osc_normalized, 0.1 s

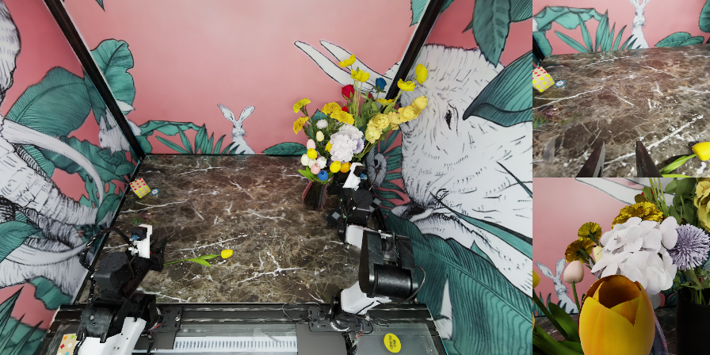R 439 -328 249, 98 13 11, 16 -95 -27, 3. L 196 273 182, 92 -17 -34, -18 -98 0, 28. Camera -118 -53 882, 63 -2 -77, 0 -100 2

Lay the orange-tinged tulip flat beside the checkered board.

[0.000, 0.000, 0.000, 0.000, 0.000, 0.000, 1.00, 0.004, -0.002, 0.010, -0.009, -0.012, 0.004, 0.40]
